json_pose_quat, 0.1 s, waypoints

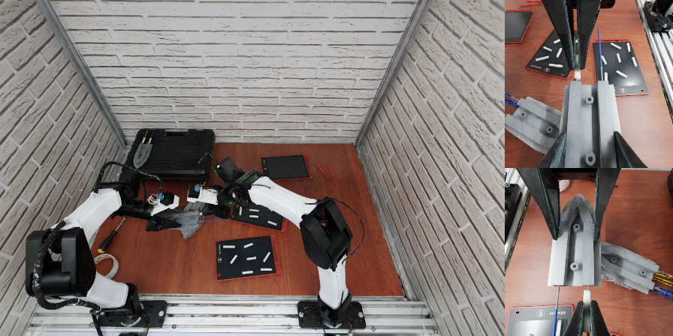R 277 93 165, -6 69 -72, 100 7 -1, 5. L 256 185 154, 5 -81 -59, -100 -8 1, 42. Camera -134 -58 910, 63 0 -78, 0 -100 1
{"right": {"position": [0.277, 0.093, 0.165], "rotation": [0.277, -0.634, -0.677, -0.250], "gripper": 0.005}, "left": {"position": [0.256, 0.185, 0.154], "rotation": [0.313, 0.655, -0.604, 0.330], "gripper": 0.042}}

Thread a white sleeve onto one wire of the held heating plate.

{"right": {"position": [0.277, 0.098, 0.165], "rotation": [0.279, -0.634, -0.676, -0.252], "gripper": 0.000}, "left": {"position": [0.255, 0.185, 0.154], "rotation": [0.317, 0.651, -0.605, 0.332], "gripper": 0.000}}
